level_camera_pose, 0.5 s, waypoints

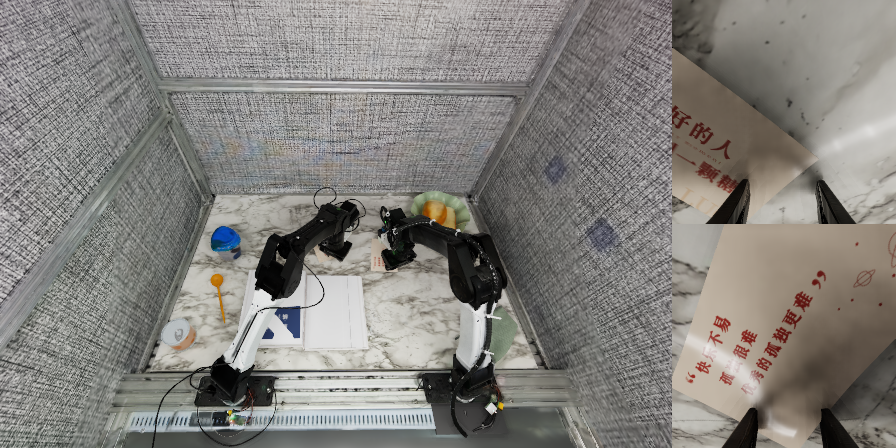R 217 853 525, -6 100 8, 91 2 42, 41. L 10 853 563, 0 100 8, 87 4 -49, 45. Camera 868, 1 77 64, 100 -2 0
R554713381494600508591502542041 L502713391500600508587504451045

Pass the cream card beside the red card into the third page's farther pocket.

R556712381494600508591502542042 L503711390500600509587504450045
